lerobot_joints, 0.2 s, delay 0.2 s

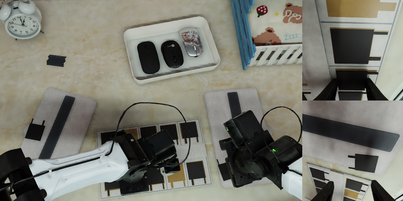R joints 30 67 36 -47 0 103, 184 -195 62, 18 11 -98, -94 -27 -21, 57. L joints -59 102 58 -47 0 22, 150 53 18, -1 1 -100, -99 -15 1, 43. Camera 10 13 868, 39 -1 -92, 0 -100 1
{"right_j1.pos": 30.4, "right_j2.pos": 66.9, "right_j3.pos": 36.4, "right_j4.pos": -47.0, "right_j5.pos": -0.2, "right_j6.pos": 103.3, "right_grip.pos": 66, "left_j1.pos": -58.8, "left_j2.pos": 101.5, "left_j3.pos": 58.0, "left_j4.pos": -46.9, "left_j5.pos": -0.2, "left_j6.pos": 22.4, "left_grip.pos": 50}

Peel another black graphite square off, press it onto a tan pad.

{"right_j1.pos": 30.4, "right_j2.pos": 66.9, "right_j3.pos": 36.4, "right_j4.pos": -47.0, "right_j5.pos": -0.2, "right_j6.pos": 103.3, "right_grip.pos": 67, "left_j1.pos": -58.9, "left_j2.pos": 102.0, "left_j3.pos": 58.4, "left_j4.pos": -47.2, "left_j5.pos": -0.5, "left_j6.pos": 22.2, "left_grip.pos": 68}
